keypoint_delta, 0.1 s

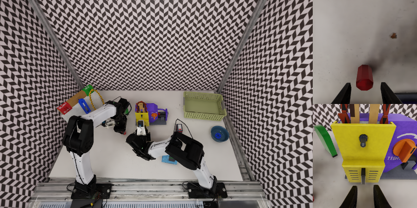R -91 796 450, -3 32 95, 100 -2 4, 26. L -227 830 455, 0 100 -1, 0 1 100, 43. Camera 878, 0 78 63, 100 0 0

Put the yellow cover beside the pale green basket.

R500500500505500500496500500 L499489497500500506500500497
